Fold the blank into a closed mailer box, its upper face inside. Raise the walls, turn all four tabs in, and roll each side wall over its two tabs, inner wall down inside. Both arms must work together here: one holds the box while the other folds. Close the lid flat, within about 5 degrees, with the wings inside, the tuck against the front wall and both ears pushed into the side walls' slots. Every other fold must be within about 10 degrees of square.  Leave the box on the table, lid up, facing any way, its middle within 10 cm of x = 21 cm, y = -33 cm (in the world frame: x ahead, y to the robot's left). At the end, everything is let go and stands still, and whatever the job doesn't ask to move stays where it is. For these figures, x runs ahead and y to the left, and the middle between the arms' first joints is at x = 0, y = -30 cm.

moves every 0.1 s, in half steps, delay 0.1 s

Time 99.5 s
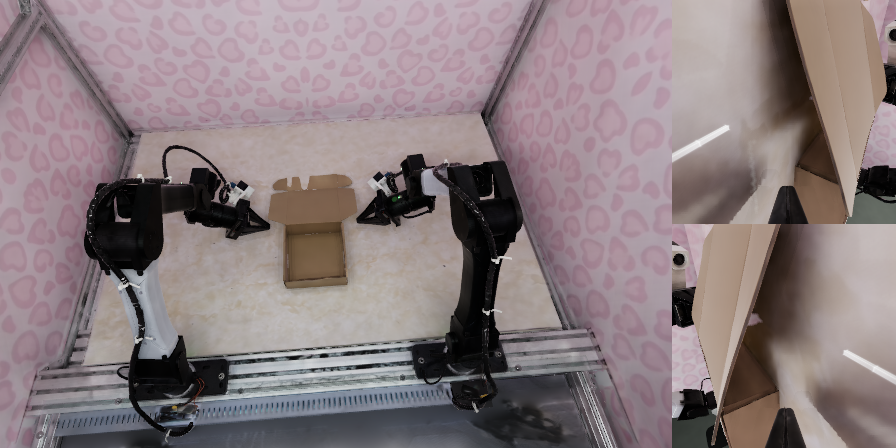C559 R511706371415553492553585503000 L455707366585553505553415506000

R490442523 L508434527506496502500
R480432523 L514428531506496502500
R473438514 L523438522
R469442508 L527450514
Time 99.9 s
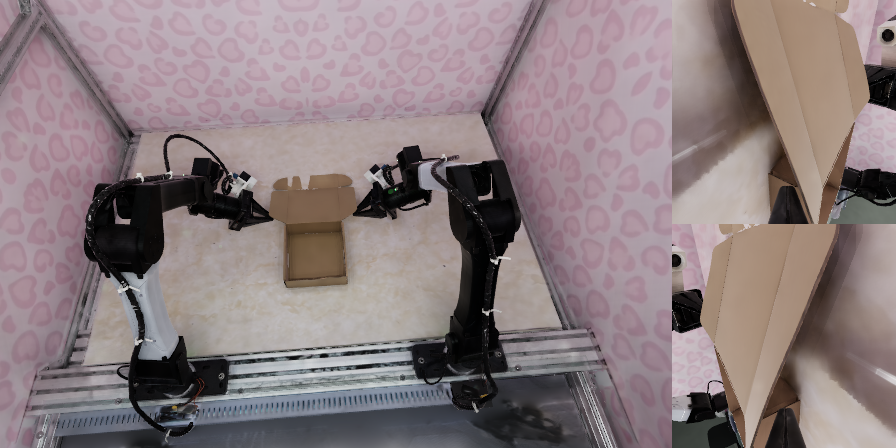C559 R510702374415552492552585503000 L457701369585552507552415504000

R468452504 L530460508
R472460502 L528466508
R480466503 L520470507
R481468507504502498500 L517472509504498504500
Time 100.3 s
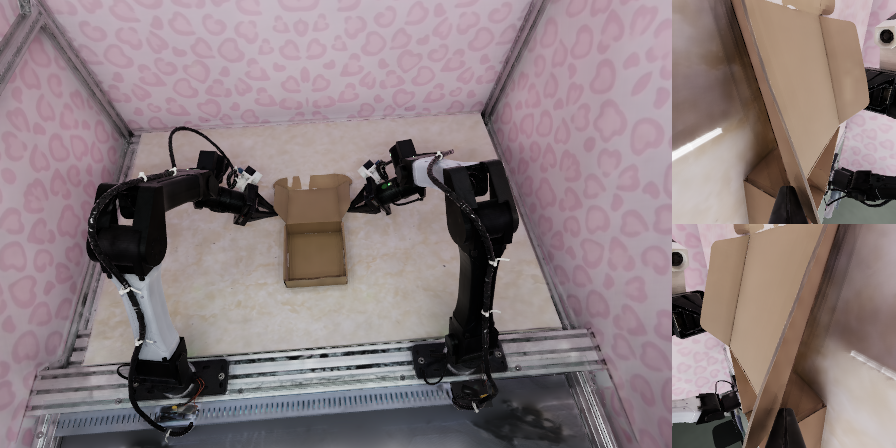C559 R505697375415552491552585501000 L461697371585552505552415506000

R479466509508502499500 L517474509506498504500
R481468509508502497500 L515474509508498505500
R484472505508502497500 L514478507508498505500
R483472507510502497500 L513478509508498505500
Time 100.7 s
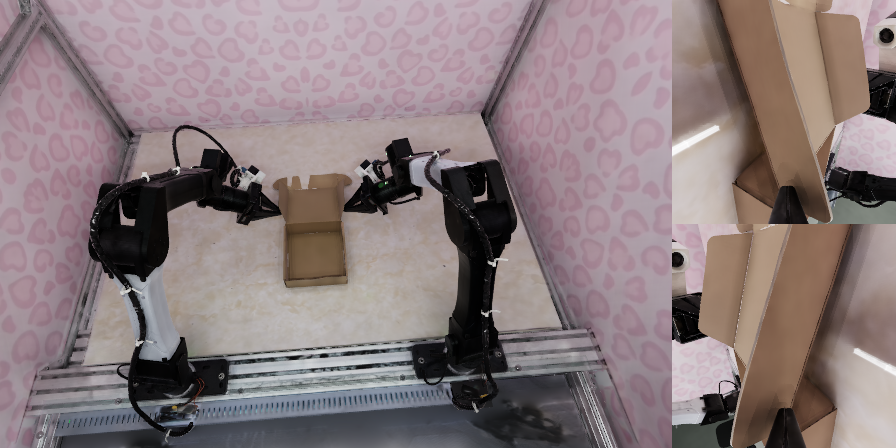C559 R503697374415552490552585500000 L463696371585552504551415508000

R487472509510502497500 L511478509508498505500
R487472509512502497500 L509478511510498505500
R491472511512502497500 L507478511510498505500
R493472512512502499500 L505478510510498505500
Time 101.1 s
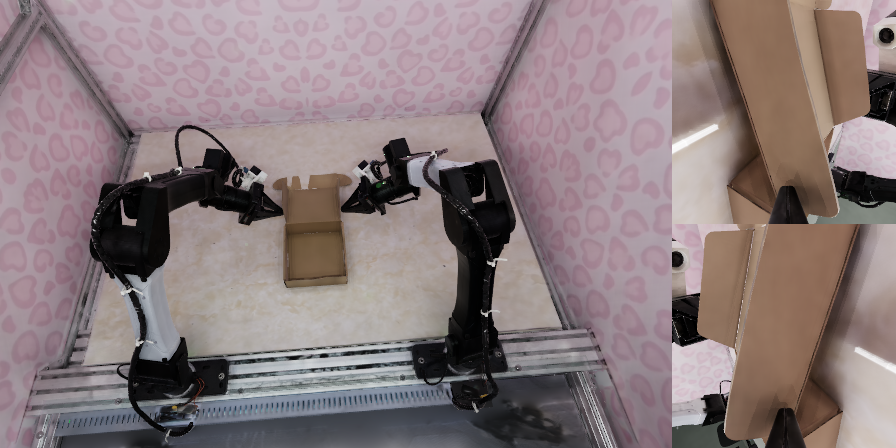C559 R502696374415552489552585499000 L464696370585552504551415509000

R493474512512502499500 L505478510510498505500
R493474512512502499500 L505478510510498505500
R495476510510502499500 L503480510510498505500
R496484506506502498500 L501488508508498503500
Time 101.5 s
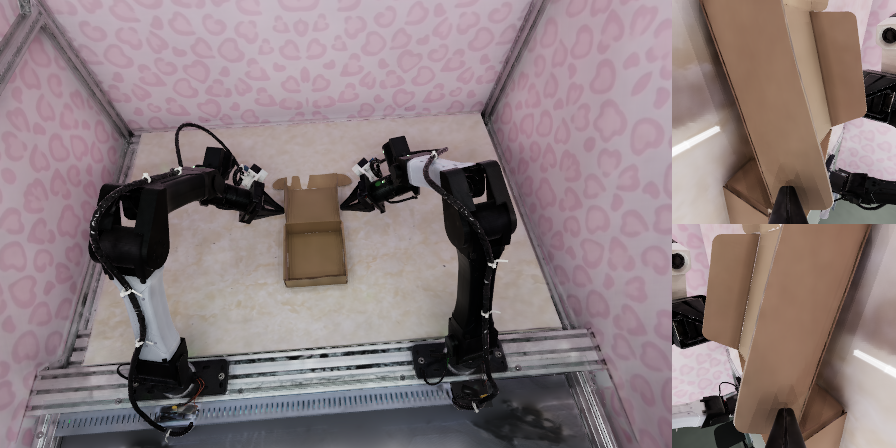C559 R501694375415552491552585502000 L465694371585553505552415507000

R500496504 L500496506
L500504502
R502504500 L498506498
R500504498 L498506496
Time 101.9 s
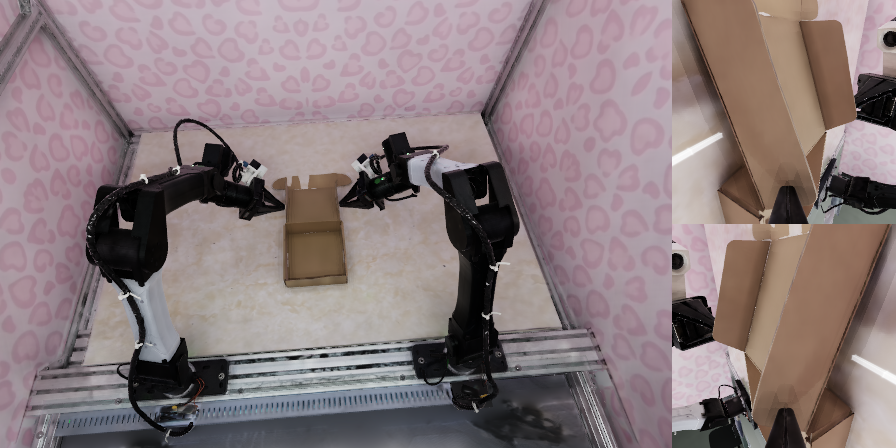C559 R501693376415553493553585503000 L465693372584553508553415505000

R500504498 L500506496
R500504498 L500506496
L500504496
L500506496
L500506496
L500504496
L500504496
L500504496
L502504496
L502504496
L502502498
R517498489510490497500 L484508499
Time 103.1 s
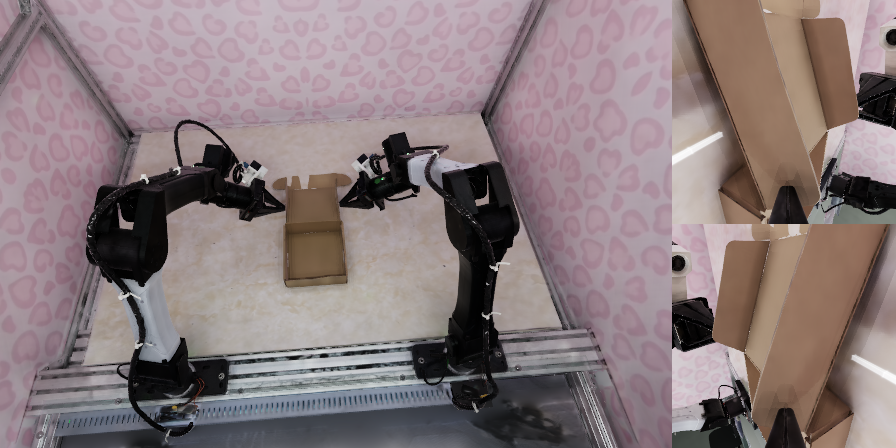C559 R501693376416553493553585503000 L465693372584553507553416505000

R533494482520478495500 L466516500
R532492466529470492514 L468528498500492500500
R525488456537464491507 L474538496498482500500
R516486449541462491505 L488544497498476500500
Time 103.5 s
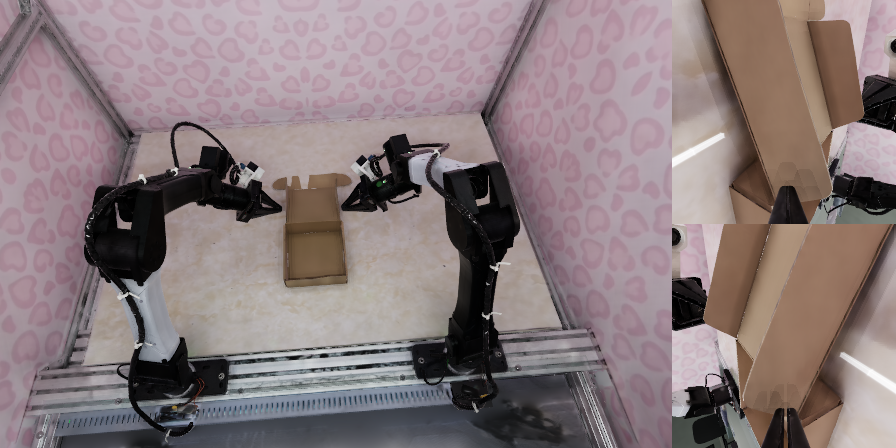C559 R502693373417555490554583512003 L463694372584554508553416505000

R512484443541460491500 L493530512504472500500
R509490434539460489500 L496514530512468499500
R507496432537458489500 L498510534514468499500
R509498432537460487507 L500512534512466499500
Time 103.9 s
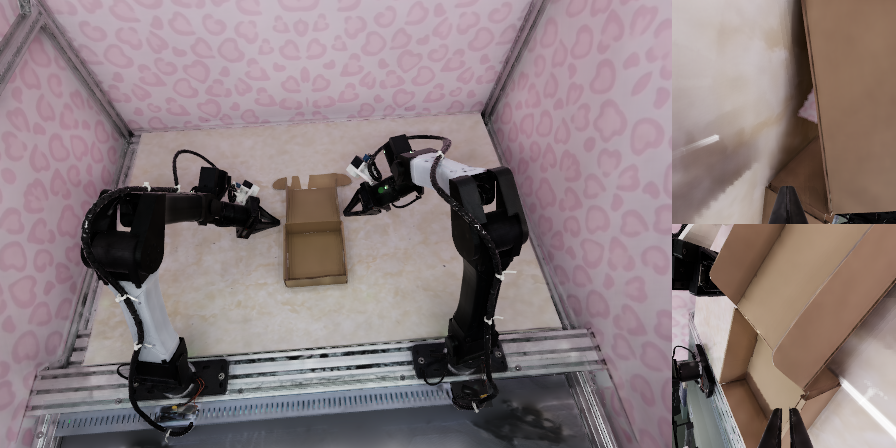C559 R504691366422561487552575541006 L461705368582555517552417518000

R510496437537460489507 L500514534512466501500
R510496437537460489507 L498502534512474501500
R508496436537460489500 L498488534514482499500
R510498437537460487505 L498480534514490499500
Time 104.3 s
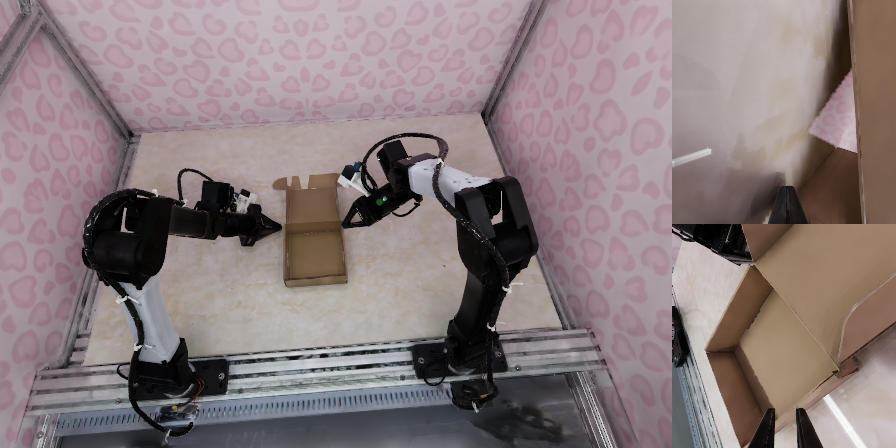C559 R503690357428568485545562564015 L461710368579556527550417524000

R510500437537460487500 L496482524510494499500
R510500439537460487505 L497486518508496501500
R512500441537462487500 L497488514506496500500
R512502441537462487505 L497488512506498500500
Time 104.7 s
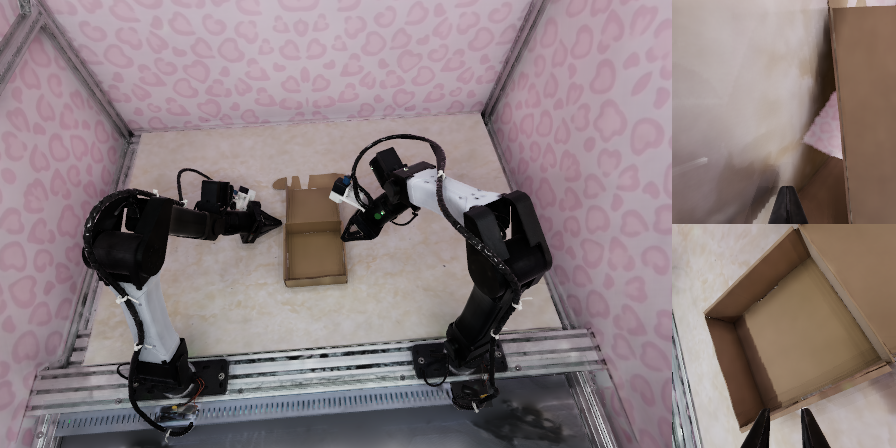C559 R503689349434574485535548580020 L461709370578554531549416523000

R512502443537462489500 L497490508
R512502447537462489505 L498494506
R510502449537462489500 L500498504
R503510454537466489505 L500498502
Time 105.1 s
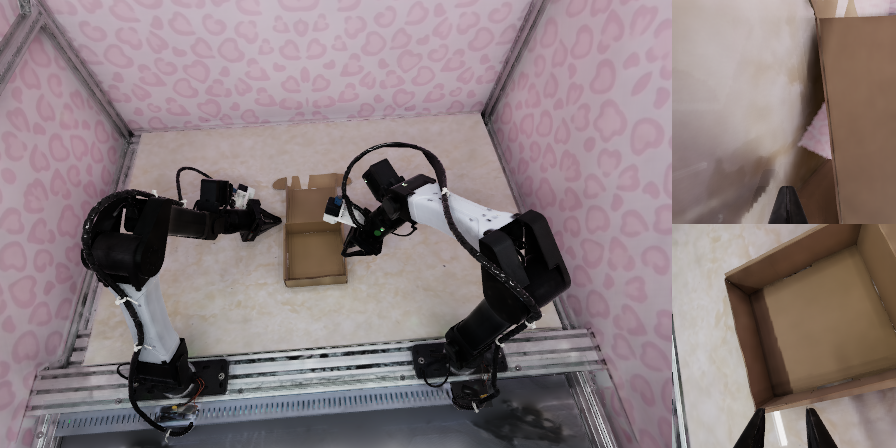C559 R503688338441580487518529594027 L461708371578554532549416522000

R497518460533470490500
R496524468527476490500
R499520484519484493500
R501516490516488495500
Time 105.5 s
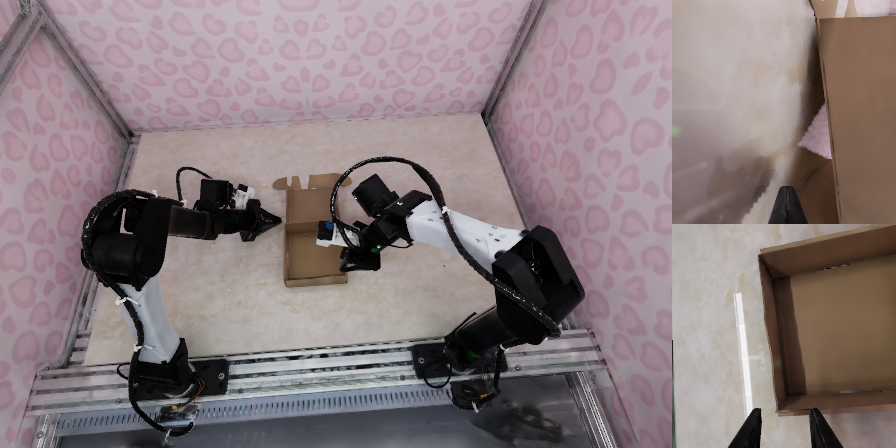C559 R502690331447584490503514599031 L461708371578554533549416522000

R501512492514490495500
R499512486514488495500
R497512486514490497500
R501512486512490497500
